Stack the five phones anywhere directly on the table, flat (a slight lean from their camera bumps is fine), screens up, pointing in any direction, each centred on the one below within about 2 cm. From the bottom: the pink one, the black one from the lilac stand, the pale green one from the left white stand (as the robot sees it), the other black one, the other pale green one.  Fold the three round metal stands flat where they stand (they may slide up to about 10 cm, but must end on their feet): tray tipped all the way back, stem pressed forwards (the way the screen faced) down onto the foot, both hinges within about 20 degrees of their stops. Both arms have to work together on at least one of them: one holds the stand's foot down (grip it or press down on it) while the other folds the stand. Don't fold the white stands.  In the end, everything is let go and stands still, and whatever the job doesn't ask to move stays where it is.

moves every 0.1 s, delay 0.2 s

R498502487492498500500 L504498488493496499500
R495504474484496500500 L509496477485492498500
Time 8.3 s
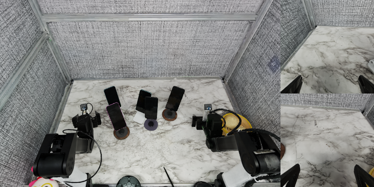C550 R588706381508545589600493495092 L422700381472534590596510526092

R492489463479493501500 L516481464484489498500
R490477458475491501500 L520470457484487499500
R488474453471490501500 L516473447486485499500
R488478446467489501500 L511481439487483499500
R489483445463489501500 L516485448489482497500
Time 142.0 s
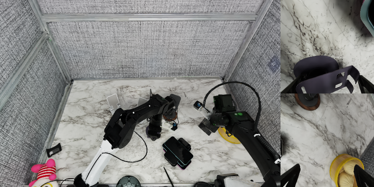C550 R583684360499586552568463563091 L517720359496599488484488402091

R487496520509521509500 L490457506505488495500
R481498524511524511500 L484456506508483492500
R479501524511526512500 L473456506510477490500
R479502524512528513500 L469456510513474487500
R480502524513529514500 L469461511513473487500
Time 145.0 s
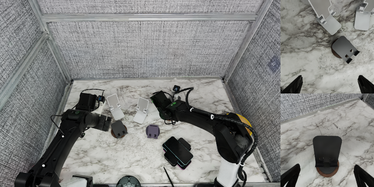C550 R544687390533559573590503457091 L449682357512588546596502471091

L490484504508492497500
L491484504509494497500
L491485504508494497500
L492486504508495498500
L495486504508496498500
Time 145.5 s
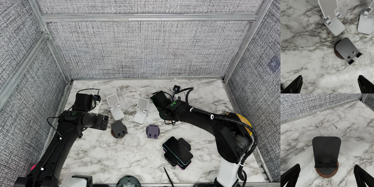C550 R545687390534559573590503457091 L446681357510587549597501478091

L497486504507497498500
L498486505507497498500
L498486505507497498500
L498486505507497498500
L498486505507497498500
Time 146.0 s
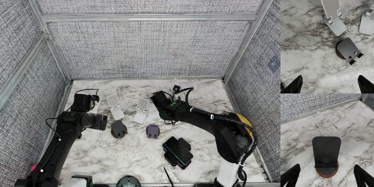C550 R545687390534559573590503457091 L445681357510586549598501479091

L498488505507498498500
L499491504505499499500
L500496503
hold
hold
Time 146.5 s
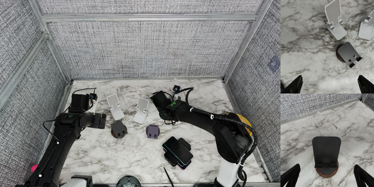C550 R545687390534559573590503457091 L444677358509583555598501482091

hold
hold
L501501499
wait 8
R499504508500499502500
R499508517501497502500
R503513521
R508514522
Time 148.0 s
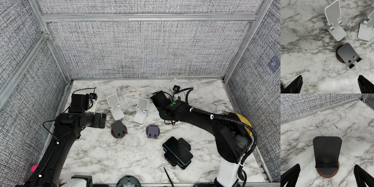C550 R544688390532559574590503458091 L444677358510583555598501482091

R512513519
R511513515499500499500
R508512509
R508512506
R509509506
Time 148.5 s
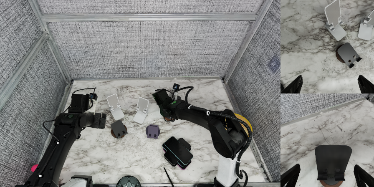C550 R545692397530559575591505459091 L444677358510583555598501482091

R510508507499501499500
R511510507
R511512506
R510509506
R509505504
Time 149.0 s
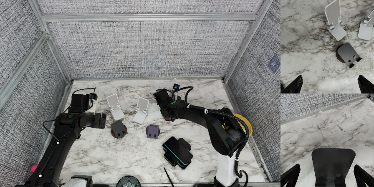C550 R546695399530560574591504459091 L444677358510583555598501482091

R507504502
R507504501
R506505500
R507505500
R506505500
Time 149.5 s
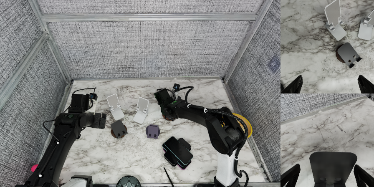C550 R547696400530559574591505459091 L444677358510583555598501482091

R505505499
R503504499
R501503499
hold
hold
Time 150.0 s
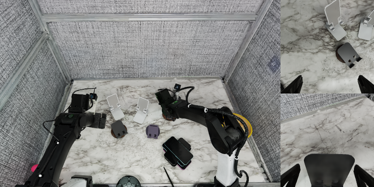C550 R548697401531560574591503459091 L444677358510583555598501482091

hold
hold
R501500499500501500461
R502501499500501500461
R502502499500501500479
R502502499500501500487
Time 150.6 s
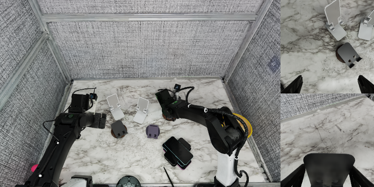C550 R548697401531560574591503459070 L444677358510583555598501482091

R502512495496500498487
R502522491493499497487
R501523489496498495490
R500525487500498492490
R499522485503498491490
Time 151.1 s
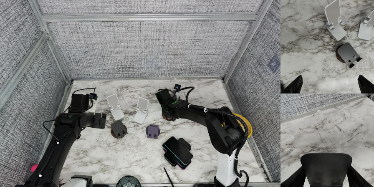C550 R548697401531559574591504459067 L444677358510583555598501482091

R499521483504498490490
R498519483504498490490
R498517483504497490490
R496515481508497489490
R494513480512496487490
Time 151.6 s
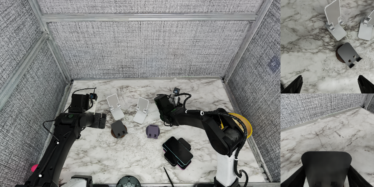C550 R548697400535545582590506458067 L444677358510583555598501482091

R493511478515497486490
R493509479517498485490
R494515479515499484490
R497521478512500483490
R499532482501499483490
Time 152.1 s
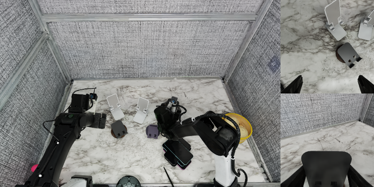C550 R546697394537520591592506461067 L444677358510583555598501482091

R502543484490498484490
R505549485477497486490
R508555484469496488490
R509556483465495490490
R508557482463494491490
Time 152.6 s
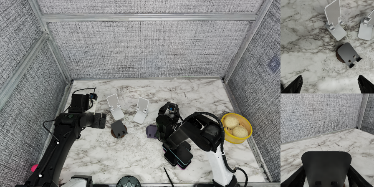C550 R545698391539508592592507461067 L444677358510583555598501482091

R507557482463494492490
R507557480463494492490
R507557479464493492490
R506557479464492493490
R505550481469492494490
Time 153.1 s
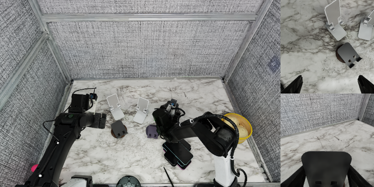C550 R545699392538524589591506460067 L444677358510583555598501482091

R503544484472492495490
R501539485479492493490
R499533487485493493490
R497528488490493492490
R495522490495494492490
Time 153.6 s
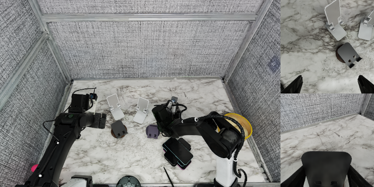C550 R546699393536533587591506460067 L444677358510583555598501482091

R495524487501494489490
R496526484506496486490
R497529483502496486490
R499530486496497488490
R501532488491496489490
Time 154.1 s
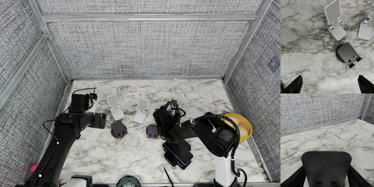C550 R545699391536522591592507462067 L444677358510583555598500482091

R501534488488496489490
R502537488487496489490
R502540487486496489490
R503542486485496488490
R503541486485496488490
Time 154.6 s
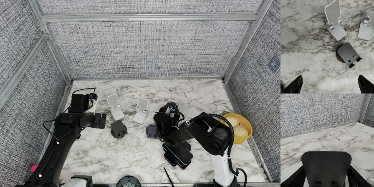C550 R545700390536518591592507462067 L444677358510583555598500482091

R503541486484495488490
R503541487484495488490
R503541486484495488490
R503541486484495488490
R503541486484495488490
R503541487484495488490
R503541487484495488490
R503542488477495487490
R503543489470494485490
R504546486465494486490
R504549482463493489490
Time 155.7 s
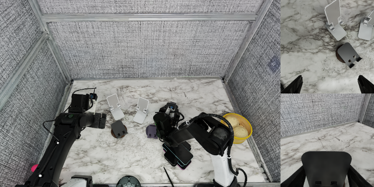C550 R545700390537518591592506461067 L444677358510583555598500482091

R507553478462492491490
R508556475461492492490
R508556473458492494490
R508555472455492496490
R508555471452492498490
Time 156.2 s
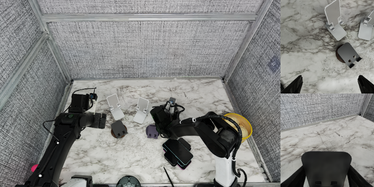C550 R544700392537533587592503460067 L444677358510583555598500482091

R508555468451493500490
R508555465450493501490
R507555461450494502490
R507554459450494503490
R507552458451495503490
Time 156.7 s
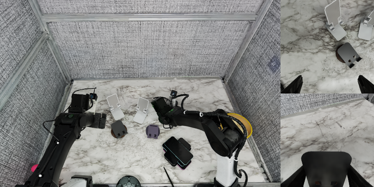C550 R545701395532557575592501461067 L444677358510583555598500482091

R506551457451495504490
R506549456451496504490
R505548456452496505490
R505546455453497505490
R505544456454497505490
